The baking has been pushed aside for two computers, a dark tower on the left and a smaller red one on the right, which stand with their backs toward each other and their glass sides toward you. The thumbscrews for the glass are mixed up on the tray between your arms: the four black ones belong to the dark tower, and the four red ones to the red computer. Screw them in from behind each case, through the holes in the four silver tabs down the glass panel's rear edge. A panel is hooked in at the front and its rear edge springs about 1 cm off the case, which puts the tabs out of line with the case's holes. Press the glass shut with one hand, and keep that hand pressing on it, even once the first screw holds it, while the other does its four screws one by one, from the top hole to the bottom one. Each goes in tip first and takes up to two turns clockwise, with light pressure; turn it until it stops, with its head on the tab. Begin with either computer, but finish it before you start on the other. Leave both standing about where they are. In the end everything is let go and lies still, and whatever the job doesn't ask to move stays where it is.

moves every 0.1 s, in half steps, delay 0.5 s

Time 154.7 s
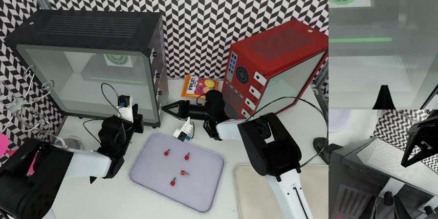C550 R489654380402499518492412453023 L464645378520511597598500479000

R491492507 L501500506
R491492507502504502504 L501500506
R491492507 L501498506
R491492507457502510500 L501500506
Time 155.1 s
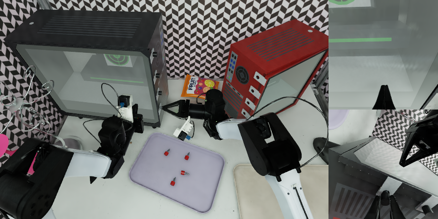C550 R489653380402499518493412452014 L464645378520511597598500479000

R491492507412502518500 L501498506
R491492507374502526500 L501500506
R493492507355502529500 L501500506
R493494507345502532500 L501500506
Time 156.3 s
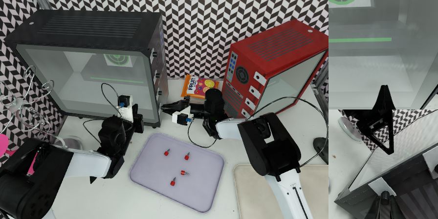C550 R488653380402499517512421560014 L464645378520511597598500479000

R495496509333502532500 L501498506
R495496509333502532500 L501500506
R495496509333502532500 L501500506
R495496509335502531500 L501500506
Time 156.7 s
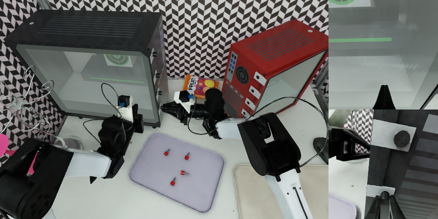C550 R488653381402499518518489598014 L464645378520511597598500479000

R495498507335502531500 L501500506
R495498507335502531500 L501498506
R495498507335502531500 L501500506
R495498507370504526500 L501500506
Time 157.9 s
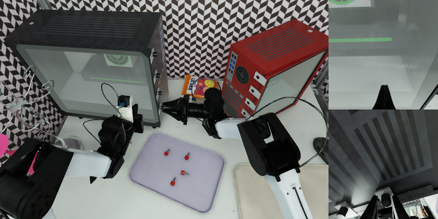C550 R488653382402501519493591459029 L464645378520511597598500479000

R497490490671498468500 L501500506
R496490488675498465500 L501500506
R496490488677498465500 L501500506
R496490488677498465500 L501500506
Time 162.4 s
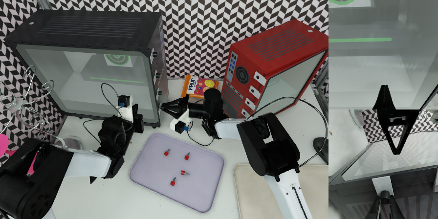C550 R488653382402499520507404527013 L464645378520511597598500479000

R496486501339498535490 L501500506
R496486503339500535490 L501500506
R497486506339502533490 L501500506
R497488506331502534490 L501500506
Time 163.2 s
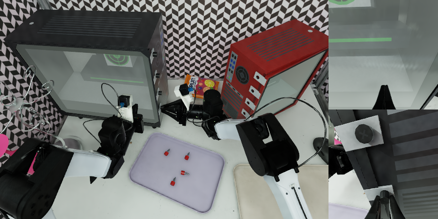C550 R487654381402499518518525595013 L464645378520511597598500479000

R498492512295502537490 L501500506
R498494514325502531490 L501500506
R498496514354504525490 L501498506
R498496514395504517524 L501500504
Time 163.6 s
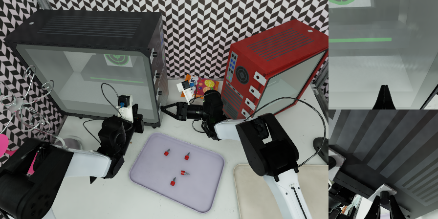C550 R487653380401499517509581558014 L464645378520511597598500479000

R500498514433506509524 L500500500
R500498514460506504518
R500492512482506503500
R499488510494506503500
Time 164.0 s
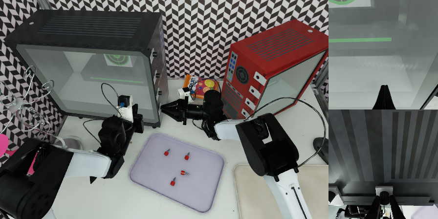C550 R487653380401499516497600492013 L464645378520511597598500479000

R499486510
R499486508
R501486506
R501486504
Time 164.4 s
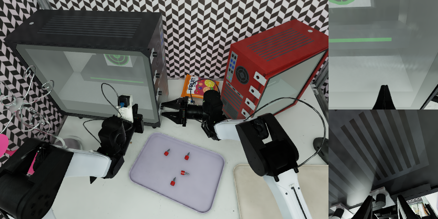C550 R487654380401500517493590457036 L464645378520511597598500479000

R500486502
R500486500
R500488500
R500488500
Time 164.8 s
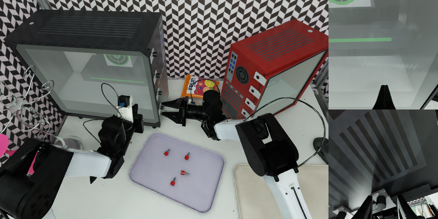C550 R487655381402501519491588453036 L464645378520511597598500479000

R500490500
R500490500
R500492500
R500492498
R500494500
R500494500
R500494500
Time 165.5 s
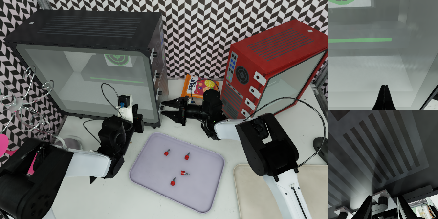C550 R487654382402500520491588454036 L464645378520511597598500479000

R500496498
R500496498
R500496498
hold
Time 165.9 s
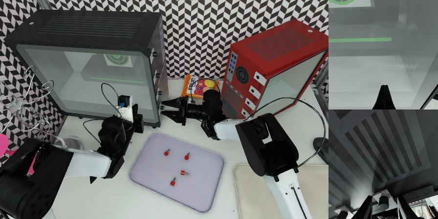C550 R487654382402500520491589455036 L464645378520511597598500479000

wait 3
R500504500
R500504500
R502504498545500490508
R502504500590502479508
R502504498627502472505 L497498480492504501538
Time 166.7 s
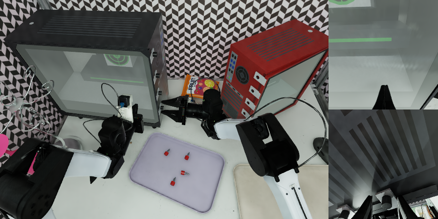C550 R487653382402499520491589456036 L464645378520511597598500479000

R504504497645502469500 L494496458486508504538
R522506495615508472500 L503502433480508505524
R537508493584514478500 L520500410480510505500
R545508492550516485500 L528508415482510504500
R554506484539518488500 L545526419480512505500
R570506478531522490500 L548534423478508505500
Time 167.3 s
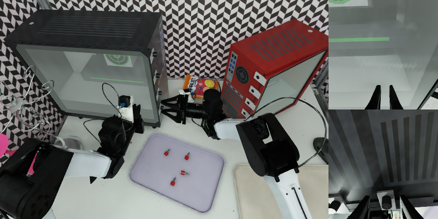C550 R487652382402499520498600496044 L464645377522513597598500478025

R573508474527522490500 L548534427480506505500
R569502462527522490500 L547528429482506504500
R564500453527520490500 L541526434482502504500
R560502441525520490500 L541528434482502504500
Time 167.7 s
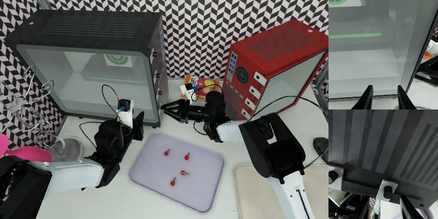C550 R490652378403500523509593536044 L467643368526520594596501473037

R547502461521516493500 L527520448486500504500
R545504459521516491500 L526518452488500504500
R548506455521518491500 L530514451490500503500
R556510438519520489500 L543512447488502504500
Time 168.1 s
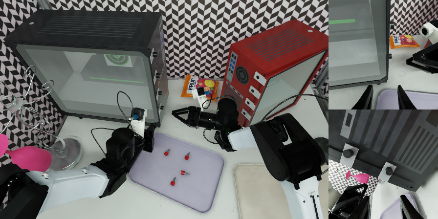C550 R500652371405502531517587546044 L477648359532529590594501467037

R544506457517518492500 L536504457492502501500
R547502461517518492460 L535504463492500501500
R552504456519520489460 L537512460490500501500
R562510441516520488479 L548520453488502504500
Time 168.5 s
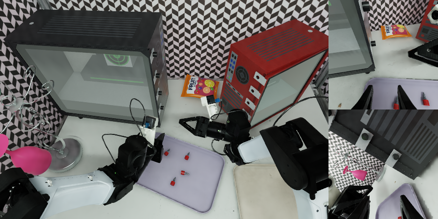C550 R506651362407503537524581553044 L484653351533538586593501464037

R551508459515516490500 L537522462488502504500
R558504470517516490500 L528530468489500506500
R569504474517518490500 L524534472487500508500
R584508464514520488500 L534538471487502508500
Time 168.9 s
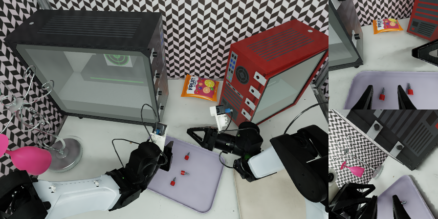C550 R512651352410503543531575558011 L492654345535542583592501460037

R563506473511516490500 L529528474491502505500
R565502487512514488500 L516528484491502505500
R572504496512512486500 L505530493489502506500
R591508497512514484500 L508536499487504506500
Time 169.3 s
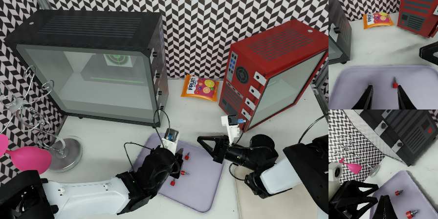C550 R520650344413504550539568562000 L500657340537548580590500457037

R566516493504508487500 L507530495489506506500
R559522500500506488500 L501524496492504503500
R560524508498506486500 L499518496
R575522518500508486500 L502516498
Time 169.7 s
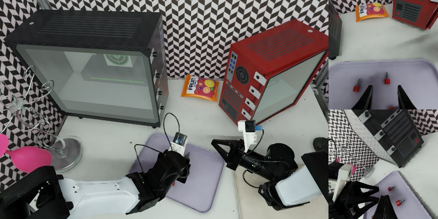C550 R531648340419503558548560564000 L504662337538553576589501455037

R561518516498506488500 L502512498
R555516520498504488500 L504502497
R558518524498506488500 L504494497
R569514533500508486500 L504492497
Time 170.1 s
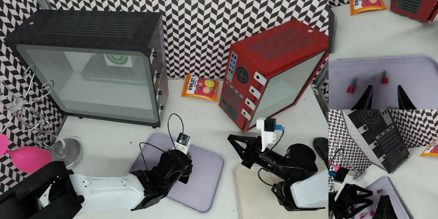C550 R543645342424502565557550565000 L506667337538557573588501453037

R558518526497508490500 L502494498
R556520526497506490500 L502494498
R560522528496508488500 L502494498
R574520536498510486500 L499496496
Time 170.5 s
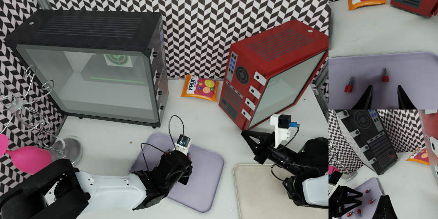C550 R554644346429503570565541564000 L506669337537559572588501453037

R560526528495508491500 L499498496
R557532528493508491500 L499500496
R561538532493508491500 L497500496
R573538542492512489500 L497500496
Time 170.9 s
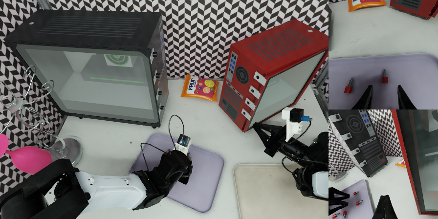C550 R564642351434503575572532562000 L506669338538558572588501453037

R575542546494514487500 L495500497
R562546542492514487500 L496500499
R551550535492514489500 L496500499
R540550527489512493500
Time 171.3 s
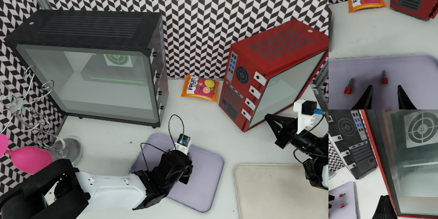C550 R574638357439503579578521559000 L506669338538558572588500453037

R532550528489514493500
R525548531491514493500
R521548531491514493500
R518548530489514495500
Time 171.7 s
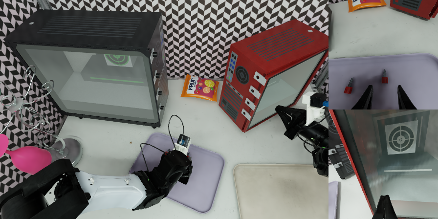C550 R583637363444504583583509555000 L506669338538558572588501453037

R512548527490512497500
R508546525488510500500
R505548523486508504500
R503548522484506504500
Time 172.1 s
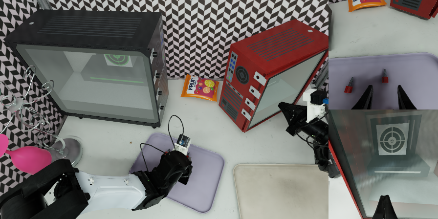C550 R587637367449505586586501551000 L506669337538558572588501453037

R504548518485504506500
R506548511485504506500
R507548507485504508500
R507548507485504508500
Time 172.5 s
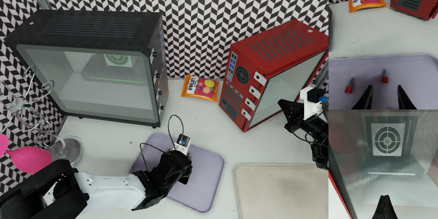C550 R588638370453506588588496547000 L506669338538558572588500453037

R507548505485502508500
R505548505485502508500
R505538505487502506500
R505522503491502505500
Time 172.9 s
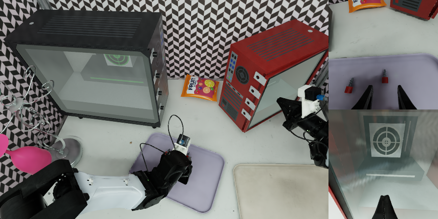C550 R587638372454506589588495546000 L506669338538558572588500453037

R502506502
hold
hold
hold
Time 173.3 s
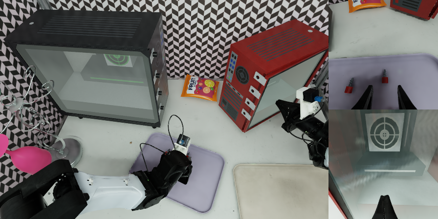C550 R588642372454509589589498546000 L506669338538558572588500453037

hold
hold
hold
R499500504 L503512508
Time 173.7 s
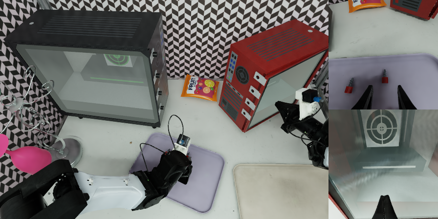C550 R588643373455510589589500545000 L506669338538558572588500453037

R497500506 L508524515
R495500509 L511534521
R493500509 L514542524
R493500507 L514534524
R495500507 L517520524
R495500505 L519512524
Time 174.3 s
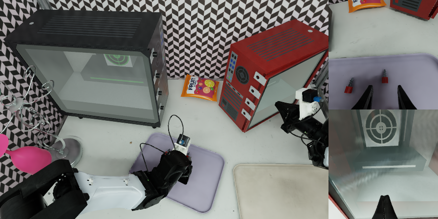C550 R588644373455510589589501545000 L506669338538558572588500453037

R495500505 L519512522506500497500
R495502505 L517516520
R497500505 L515516518
R495500507 L515514518
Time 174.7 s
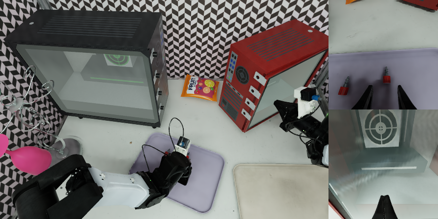C550 R588643374455510589589501545000 L505675339537560571588501453037

R493500509 L512514516
R495500509 L512510516
R495500507 L510506517
R497500505 L510504515
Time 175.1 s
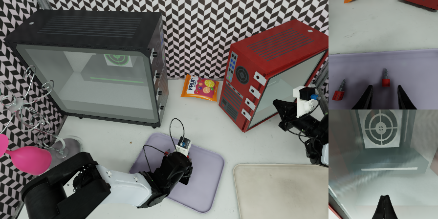C550 R587644375455510589589501545000 L506677340537560571589500454037

R497500505 L510504515
R497500505 L510504515
R497500505 L510506515
R498500502 L508504511
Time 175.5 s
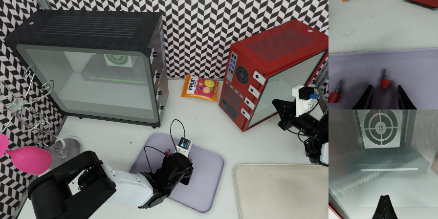C550 R587644376454510588589501546000 L507679340538559571589500454037

L503502506
hold
hold
hold
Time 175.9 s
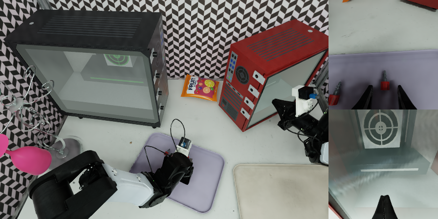C550 R587644376455510588589501546000 L507679341538559572589500454037

hold
hold
R498500502 L498504502498498500484
R497500506 L500506502498498500484
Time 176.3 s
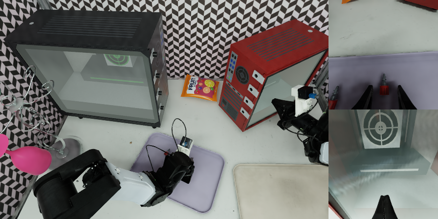C550 R587644376455510589589501545000 L508679342538558572588500453037

R497500505 L500506502498498500478
R497500505 L498506498498498500485
L498504498498498500493
L498504498
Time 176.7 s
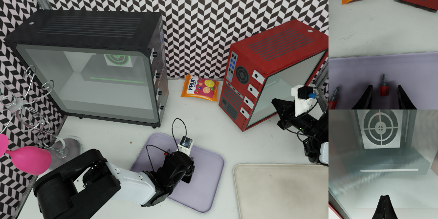C550 R587644376455510589589501545000 L508679342538558572588500453034

L498504498
L498504498
L498504498498500500504
L498504498
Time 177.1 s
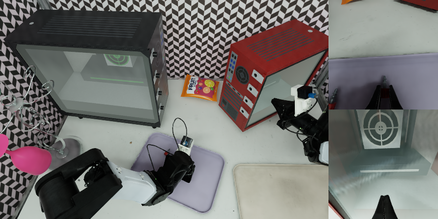C550 R586644377455510589589501545000 L509679342538558572588500453013

L497504496498500500490
L497504496
L498504498498500500504
L498504498
L498504498
L498504498500500502490
L498504498500500502504
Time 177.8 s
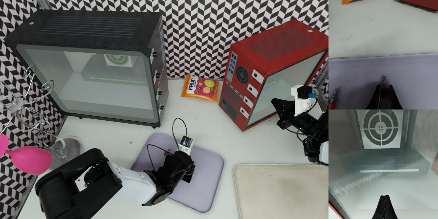C550 R586644377455510589589501545000 L509679342538558572589500454013

L498504498
L498504498
L498504498500500502490
L498504498
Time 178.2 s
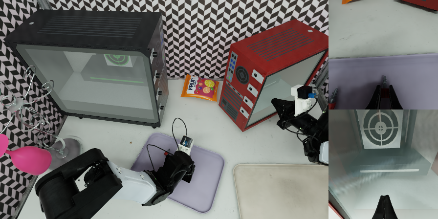C550 R586644377455510589589501545000 L509679342538558572589500454013

R498500502 L495484495500500502504
R500500502 L495464493
L499434492509508509500
L503406495518516516490
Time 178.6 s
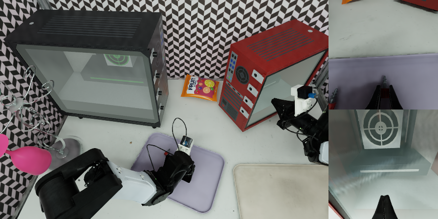C550 R586644377455510589589501545000 L509679342538558572589500454013

L508406501522516511504
L523398509528520514500
L536394513531522518500
L536404513528520514490
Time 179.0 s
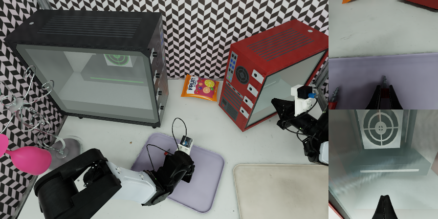C550 R586644377455510589589501545000 L508679342537559572589501454013

L543386520532520514490
L544380522536522515504
L539392519532518512500
L541386520534520513500
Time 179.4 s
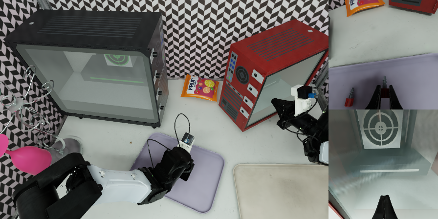C550 R586644377455510589589501545000 L507671342536558573585512448013

L544380522537520517500
L539390519532518512500
L545382520534518513490
L545384520535520517504
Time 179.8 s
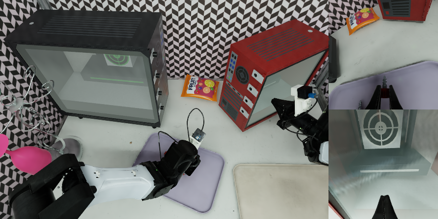C550 R586644377455510589589501545000 L512662345537554575577527442013

L539394517530518514500
L543392518532518516500
L543398518533518520490
L538410515531516516490
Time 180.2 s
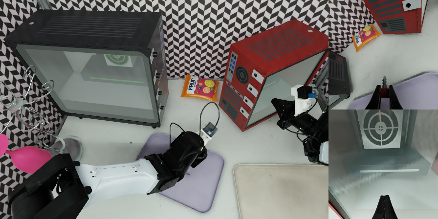C550 R586644377455510589589501545000 L517653348539548578569541440013

L545408516533516518504
L547414518534516524500
L542426514527514518500
L545416516531514520500
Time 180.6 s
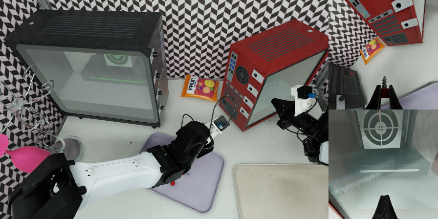C550 R586644377455510589589501545000 L523641352541542581559555441013

L547410518533514522500
L542422514529512518490
L549418515531514520490
L549418515531514522504
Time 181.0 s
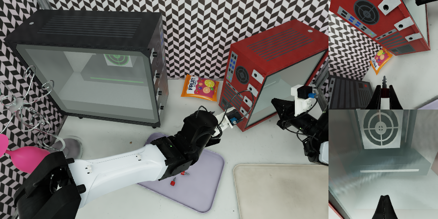C550 R586644377455510589589501545000 L528631355543536583548568445013

L544424514529512518500
L546432514529512518500
L544444510527510518490
L546448512527510516490
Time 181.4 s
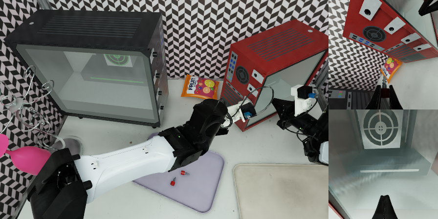C550 R586644377455510589589501545000 L534623359544531585537580452013

L535454505522508513504
L531458502524508513500
L529456502526508511500
L531456502528508510490
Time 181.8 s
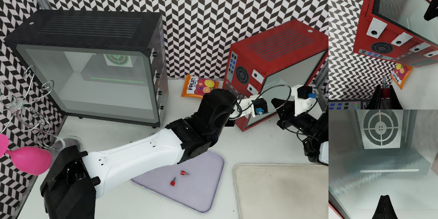C550 R586644377455510589589501545000 L540616363545526586525588460013

L531452502527508506490
L524446501522508501504
L524442499517506494500
L526438500515504490500
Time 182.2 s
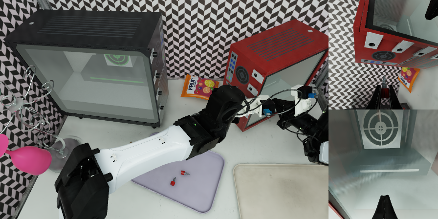C550 R586644377455510589589501545000 L544616365545524586514593467013

L528442500512504488490
L522450497510504488490
L515458494509504491504
L513460492509504491500
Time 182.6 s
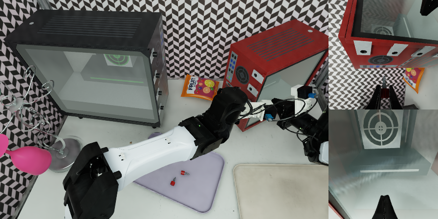C550 R586644377455510589589501545000 L547617366545523586504596473013

L513460492509504491500
L513460492509504489490
L511460492507504489490
L509466495507502491504
